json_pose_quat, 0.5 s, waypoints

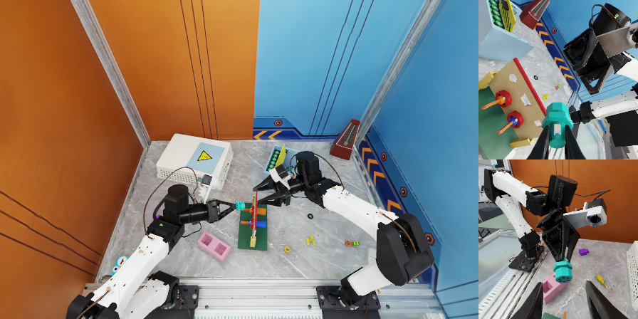R 247 0 273, -26 96 -10, 96 26 -2, 46. L 223 90 238, 29 -93 -22, -51 -34 79, 17. Camera -127 61 900, 64 0 -77, 0 -100 0
{"right": {"position": [0.247, 0.000, 0.273], "rotation": [0.537, -0.454, -0.585, -0.403], "gripper": 0.046}, "left": {"position": [0.223, 0.090, 0.238], "rotation": [0.559, 0.770, -0.127, 0.282], "gripper": 0.017}}

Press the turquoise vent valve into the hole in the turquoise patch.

{"right": {"gripper": 0.047}, "left": {"position": [0.223, 0.082, 0.270], "rotation": [0.570, 0.733, -0.180, 0.324], "gripper": 0.000}}
